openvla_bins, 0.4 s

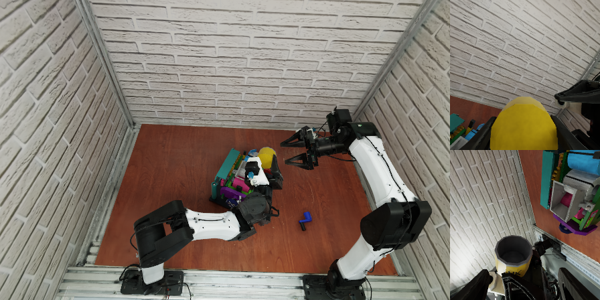R 203 10 742, -93 18 33, 35 76 55, 74. L 129 32 723, 16 -88 46, 88 -8 -46, 56. Camera 905, 4 -61 -79

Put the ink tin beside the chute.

120 128 129 118 125 129 203 129 129 128 128 128 128 120
